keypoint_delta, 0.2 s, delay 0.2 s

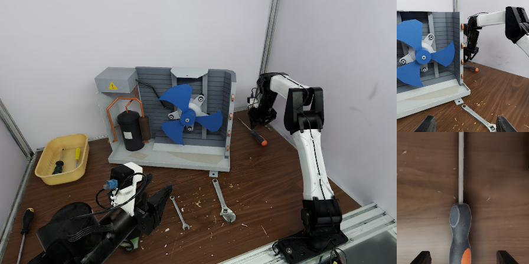R 281 584 846, -7 98 17, 94 1 35, 56. L -95 389 323, 54 -1 84, 84 0 -54, 56. Camera 657, 0 59 80, 100 0 0

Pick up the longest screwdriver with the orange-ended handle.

R498533496501501499501501499 L500500500497500502504500497
